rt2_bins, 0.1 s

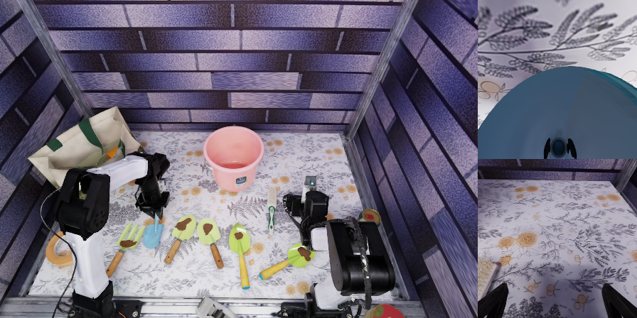R 368 -314 60, 88 -8 -47, -7 -100 3, 94. L 303 213 19, -24 -1 -97, 0 -100 1, 17. Camera -142 -85 881, 64 1 -77, 1 -100 0

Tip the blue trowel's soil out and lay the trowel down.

0 128 128 128 128 128 128 0 128 128 128 128 128 128 255
